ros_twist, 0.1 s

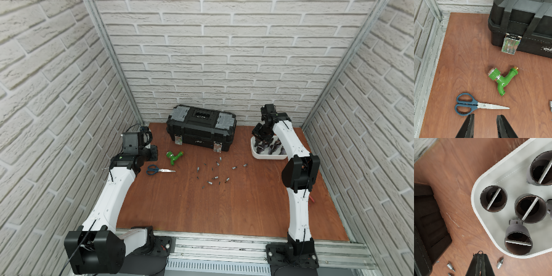R 531 -206 146, 35 12 -93, -51 -81 -29, 4. L 349 333 234, 71 6 -70, 7 -100 -1, 21. Camera -93 37 870, 64 5 -77, 6 -100 -1

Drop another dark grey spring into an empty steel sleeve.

right_twist: {linear: {x: 0.052, y: -0.052, z: -0.067}, angular: {x: 0.25, y: -0.12, z: -0.77}}
right_gripper: {position: 0.000}
left_twist: {linear: {x: 0.000, y: 0.000, z: 0.000}, angular: {x: 0.00, y: 0.00, z: 0.00}}
left_gripper: {position: 0.021}
